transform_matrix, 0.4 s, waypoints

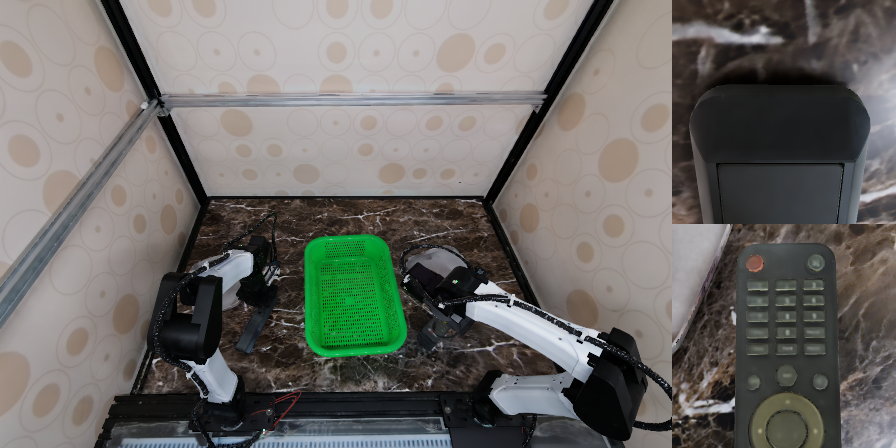R 209 -245 152, 38 -43 -82, -76 -64 -1, 73. L 272 269 36, -3 -1 -100, -34 -94 2, 6. Camera -129 65 881, 65 -1 -76, -1 -100 1
right matrix: 0.524 -0.764 0.376 0.209 -0.633 -0.645 -0.428 -0.245 0.570 -0.013 -0.822 0.152; gripper: 0.073
left matrix: 0.939 -0.342 -0.030 0.272 -0.343 -0.939 -0.010 0.269 -0.025 0.019 -0.999 0.036; gripper: 0.006

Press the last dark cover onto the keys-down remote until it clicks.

right matrix: 0.525 -0.764 0.375 0.209 -0.633 -0.645 -0.428 -0.245 0.569 -0.013 -0.822 0.152
left matrix: 0.939 -0.343 -0.027 0.273 -0.343 -0.939 0.000 0.270 -0.026 0.009 -1.000 0.051
